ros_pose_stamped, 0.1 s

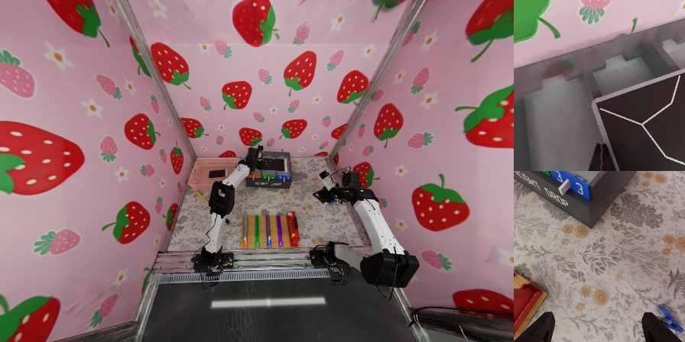R 287 -277 205, 56 32 -77, 49 -87 0, 77. L 568 49 153, 70 -33 -63, -43 -90 -2, 0. Camera -119 87 893, 63 -2 -77, -3 -100 0
right_pose: {position: {x: 0.2874, y: -0.2766, z: 0.2051}, orientation: {x: -0.909, y: -0.240, z: -0.329, w: 0.089}}
right_gripper: {position: 0.0766}
left_pose: {position: {x: 0.5685, y: 0.0486, z: 0.1527}, orientation: {x: 0.880, y: -0.205, z: 0.419, w: 0.088}}
left_gripper: {position: 0.0000}

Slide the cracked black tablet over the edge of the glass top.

right_pose: {position: {x: 0.2875, y: -0.2766, z: 0.2052}, orientation: {x: -0.909, y: -0.240, z: -0.330, w: 0.088}}
right_gripper: {position: 0.0775}
left_pose: {position: {x: 0.5581, y: 0.0140, z: 0.1479}, orientation: {x: 0.875, y: -0.231, z: 0.413, w: 0.105}}
